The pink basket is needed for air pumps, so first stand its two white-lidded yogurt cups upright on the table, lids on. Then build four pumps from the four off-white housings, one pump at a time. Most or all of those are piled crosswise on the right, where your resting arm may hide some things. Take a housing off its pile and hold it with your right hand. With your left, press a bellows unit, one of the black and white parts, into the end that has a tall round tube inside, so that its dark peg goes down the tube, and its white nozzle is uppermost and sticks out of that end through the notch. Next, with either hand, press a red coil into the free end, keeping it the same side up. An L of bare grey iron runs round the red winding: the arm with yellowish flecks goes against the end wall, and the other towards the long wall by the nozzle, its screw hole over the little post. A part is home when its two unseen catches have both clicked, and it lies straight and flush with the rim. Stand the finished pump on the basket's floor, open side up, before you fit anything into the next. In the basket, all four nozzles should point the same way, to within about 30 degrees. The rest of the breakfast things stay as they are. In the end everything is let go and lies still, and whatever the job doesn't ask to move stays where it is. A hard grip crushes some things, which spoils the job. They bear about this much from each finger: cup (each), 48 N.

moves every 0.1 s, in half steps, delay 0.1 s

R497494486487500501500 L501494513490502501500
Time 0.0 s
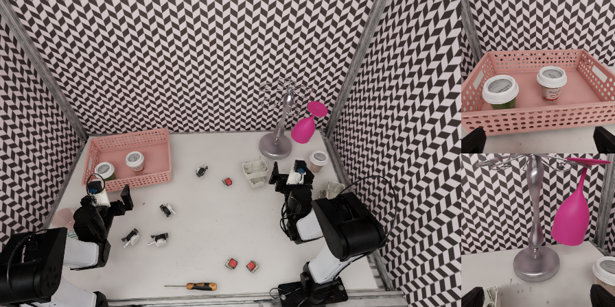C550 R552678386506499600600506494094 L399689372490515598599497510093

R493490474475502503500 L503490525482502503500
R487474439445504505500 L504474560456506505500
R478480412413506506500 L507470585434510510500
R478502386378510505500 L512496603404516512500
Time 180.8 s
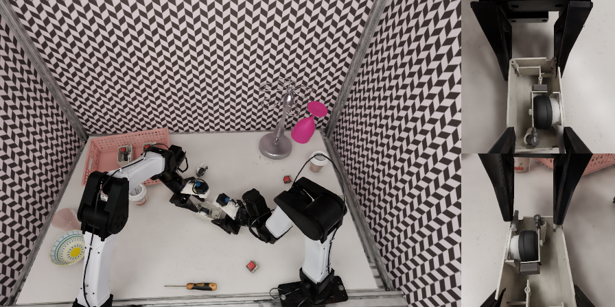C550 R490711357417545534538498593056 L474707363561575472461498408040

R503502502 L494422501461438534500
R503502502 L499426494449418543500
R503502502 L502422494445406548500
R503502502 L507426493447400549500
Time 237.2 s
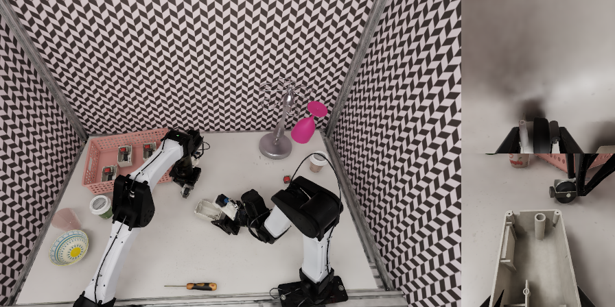C550 R489713357418546534538498593056 L458714385498600495596500472031

L497498501500500500470
L497482501503500499490
L497468501507500497490
L494424484507484497490
L490382467507468497490
L485342443508442498490
L482318422511420498490
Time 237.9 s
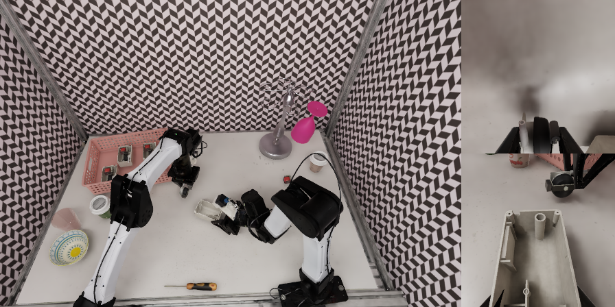C550 R489713357418546534538498593056 L457709383498600495598501479031

L489348407507402500490
L498392404503388502490
L522450414501382503490
L543486426499378502490
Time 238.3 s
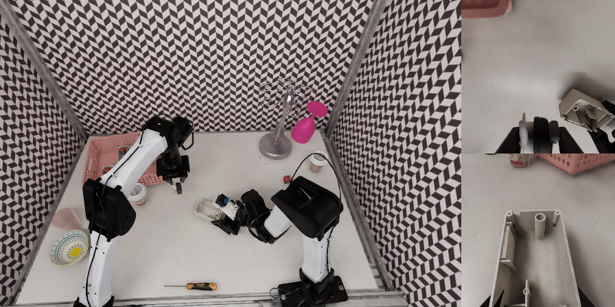C550 R489713357418546534538498593056 L454688373500600499598500518031

L569512449504376500490
L584520469511374498490
L588526485517384496490
L583534494515396495490
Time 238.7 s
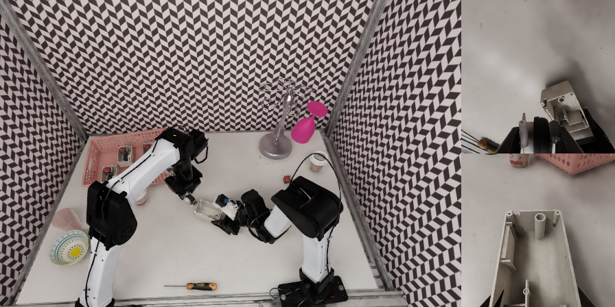C550 R489713357418546534538498593056 L466692361498600496569505572031

L558532502512422496490
L537534505508444498490
L517536504504466500490
L509536501503482502490
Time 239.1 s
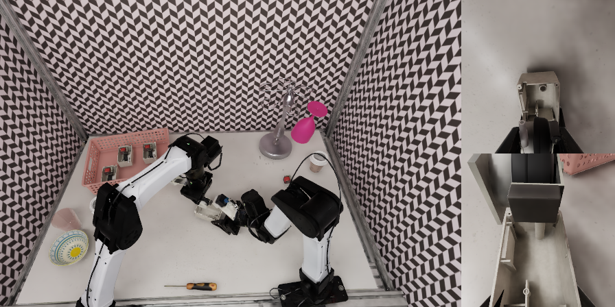C550 R489713357418546534538498593056 L475695361501600500541499591031

L504526500503490502490
L504514500
L503508499
L501506498
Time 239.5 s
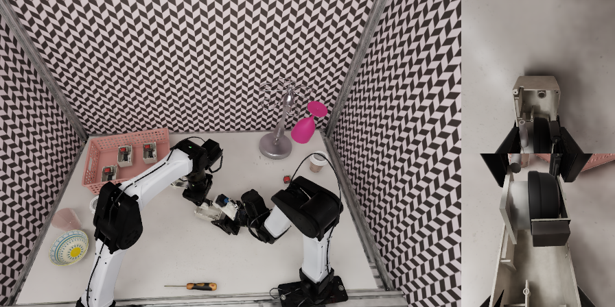C550 R489713357418546534538498593056 L476699361501600501534499594031

L500506496
L500504496
L500502496
hold
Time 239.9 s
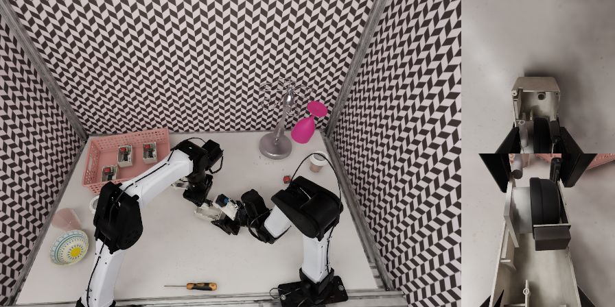C550 R489713357418546534538498593056 L476700361500600501533499594031

hold
hold
hold
hold
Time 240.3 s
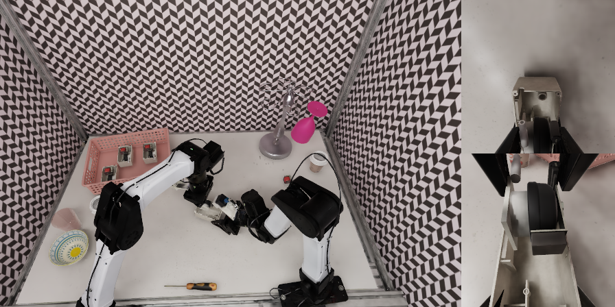C550 R489713357418546534538498593056 L476700361499600502533498594031

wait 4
L498508499500504500490
L499518497498508499490
L499526497498508499490
L502524501501508498490
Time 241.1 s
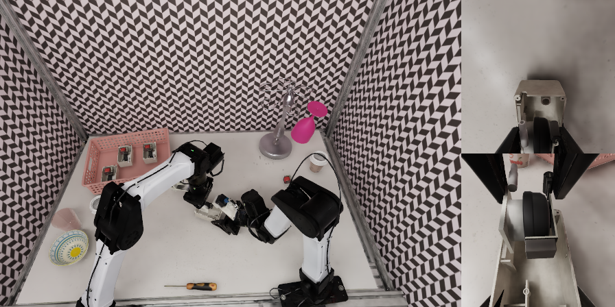C550 R489713357418546534538498593056 L476702360498600500534500594031

L502522504502506497490
L502520504502506497490
L501516503502504497490
L501514503505504496490
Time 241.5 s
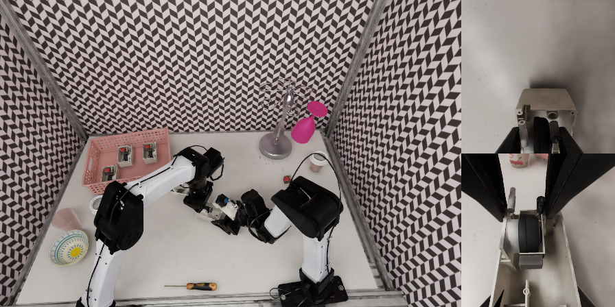C550 R489713357418546534538498593056 L475707359498600499535501594031

L501512503505504496490
L501506506505504496490
L503502507502504497490
L503502507
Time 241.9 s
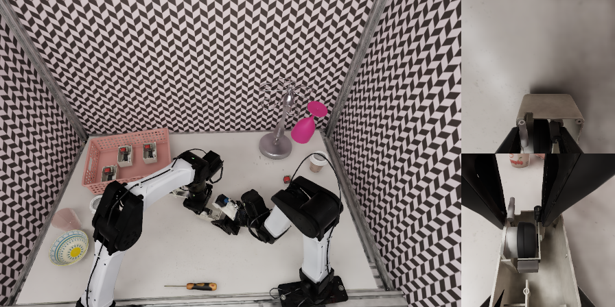C550 R489713357418546534537498593056 L475709359498600500535500594031

L503502507
L503502507
L503502507
L504502505
L505502503
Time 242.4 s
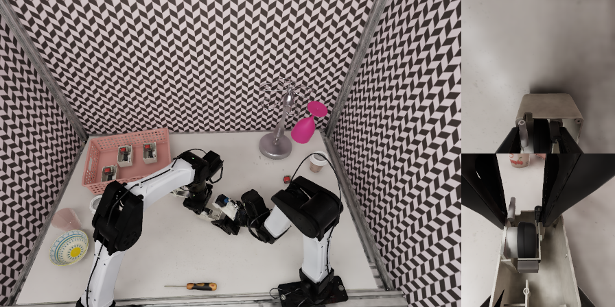C550 R489713357418546534537498593056 L475709359498600500536500593031

L505502503
L505502503
L503502502
L503502502
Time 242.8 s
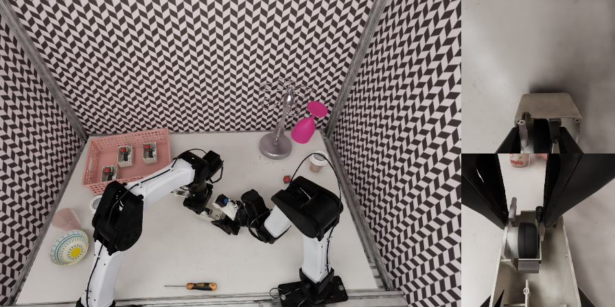C550 R489713357418546534537498593056 L475709359499600501537500593031

hold
L498502496
L496502495
L496502495
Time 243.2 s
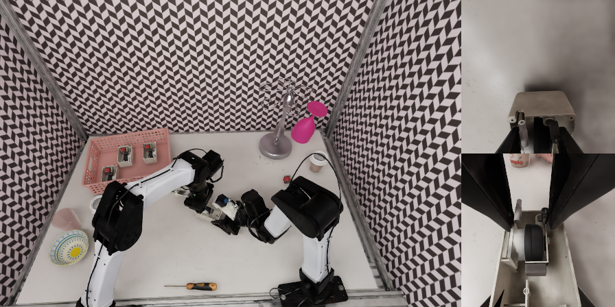C550 R489713357418546534537498593056 L476709360500600502537498593031

L493496496
L492490497496500500490
L492490497
L496490500
L494494501
L494496501
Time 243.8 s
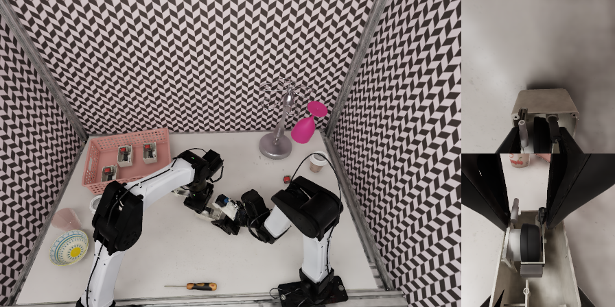C550 R489713357418546534537498593056 L476709359501600501538499593031

L493504503
L492510502
L493510503
L494510501
L496510500
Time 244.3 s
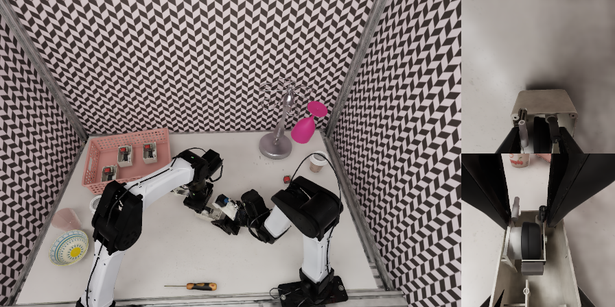C550 R489713357418546534537498593056 L476709360501600501537499593031

L496510500
L496510500
L496510500
L496510500
L496508500
L499504502
hold
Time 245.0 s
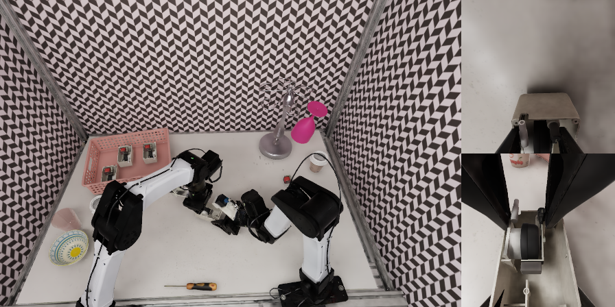C550 R489713357418546534537498593056 L475710360501600500537500593031

hold
hold
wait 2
L500498500500500500514
L500498500500500500510
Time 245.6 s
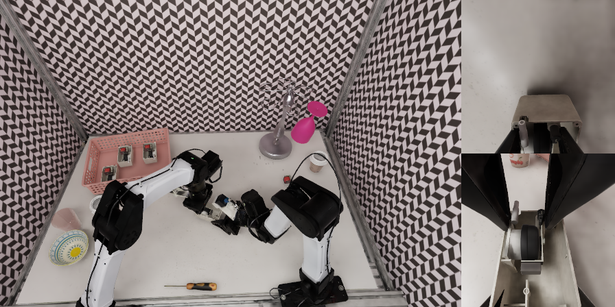C550 R489713357418546534537498593056 L475710360500600500537500593031

L500498500500500500509
L498498496
L498498496
L498498496
L498482496
L498468496
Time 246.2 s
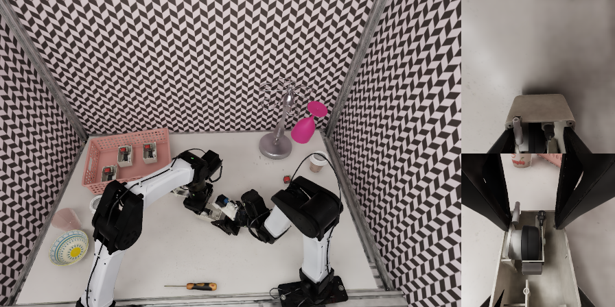C550 R489713356418546533537498593056 L475710360501600501537499593041

L500452496498500496500
L506442494497500491500
L513450491493498481500
L518460490490496472500
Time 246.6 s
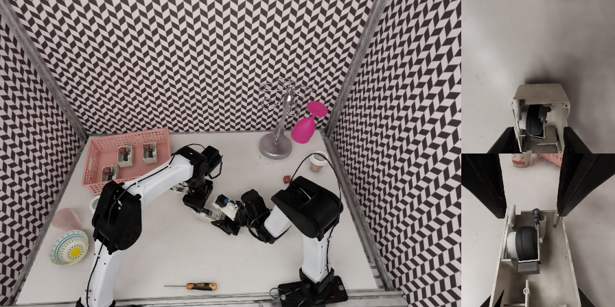C550 R489713356418546533537498593056 L476705360502600499537500593041

L517478492491496473500
L516488494496498476500
L513498494501500484500
L513500499506500487500
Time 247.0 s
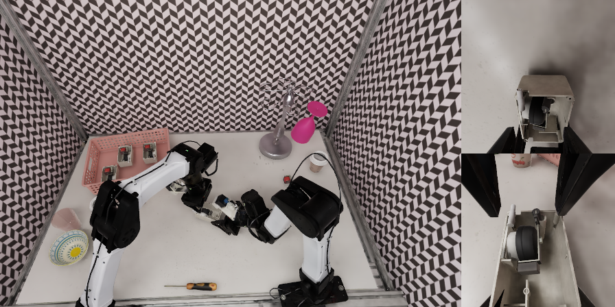C550 R489713356418546533537498593056 L477705358510599492535504594041

L513490506509500489500
L512480510511500490500
L512474510511500490500
L511474509511500490500
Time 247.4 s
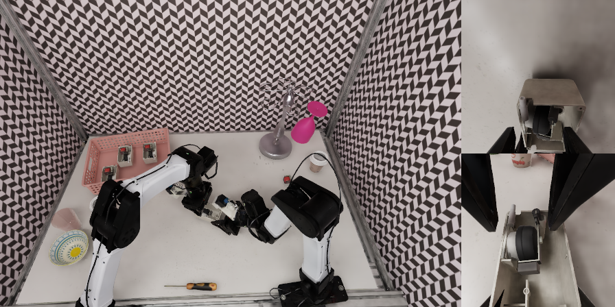C550 R489713357418546533537498593056 L477707357512599490535505593041

L511474509510500492500
L509474508510500492500
L507476507507500493500
L505484503506500494500
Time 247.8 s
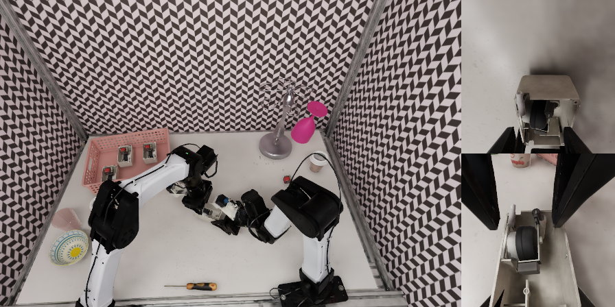C550 R489713357418546534537498593056 L478705358514599493535502594041

L502496501
L501504498
L500506500
hold
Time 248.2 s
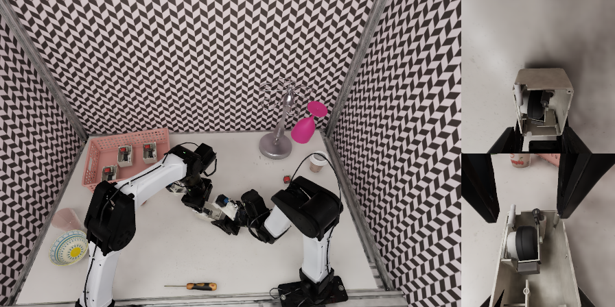C550 R489713357418546534537498593056 L478703359516599495535499594041

L500504500
L501504498
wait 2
L500504500
hold
L500504500499500502460
L500504500499500502460
L500504500499500502483
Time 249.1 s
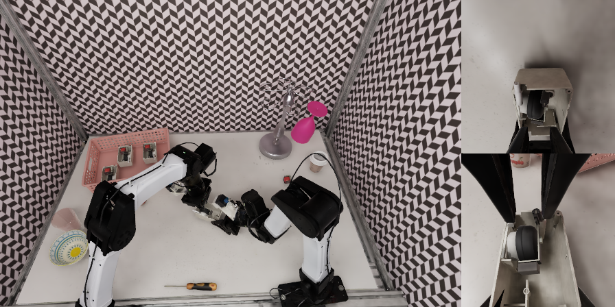C550 R489713357418546534537498593056 L478703359516599495535499594009

hold
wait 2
L501512498
L499520497497500501500
L499526497
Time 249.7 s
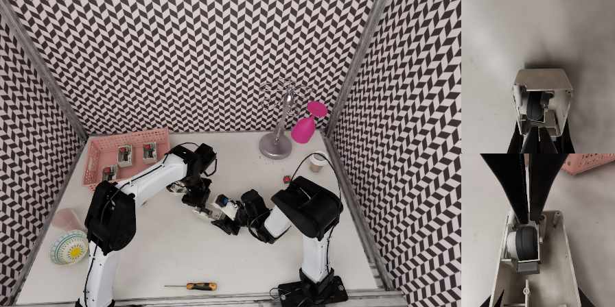C550 R489713357418546534537498593056 L478704359516599495535499594000

L498532499
L499540494
L499544494497500501500
L494578480487502509500
